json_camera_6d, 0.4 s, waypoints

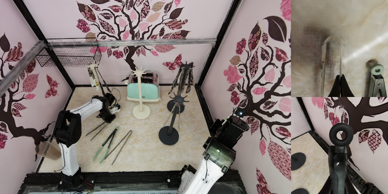R 375 127 606, 59 -20 78, 75 51 -43, 18. L -258 179 957, 2 64 77, 79 46 -40, 3. Camera 883, -2 -64 -77
{"right": {"position": [0.375, 0.127, 0.606], "rotation": [0.308, -0.839, -0.449, 0.746, 0.506, -0.433], "gripper": 0.018}, "left": {"position": [-0.258, 0.179, 0.957], "rotation": [0.609, -0.616, 0.500, 0.793, 0.458, -0.402], "gripper": 0.003}}

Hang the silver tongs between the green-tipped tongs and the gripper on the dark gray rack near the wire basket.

{"right": {"position": [0.375, 0.127, 0.606], "rotation": [0.307, -0.838, -0.451, 0.746, 0.506, -0.433], "gripper": 0.000}, "left": {"position": [-0.203, 0.131, 0.910], "rotation": [0.624, -0.721, 0.302, 0.744, 0.430, -0.510], "gripper": 0.000}}
